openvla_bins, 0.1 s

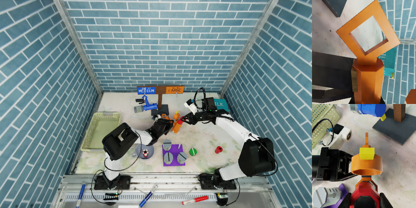R 182 94 837, -72 17 67, 61 -28 74, 35. L 112 131 912, 62 -29 74, 32 -77 -56, 23. Camera 883, 1 -64 -77

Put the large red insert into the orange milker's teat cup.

128 128 128 128 128 128 0 128 128 128 128 128 128 0
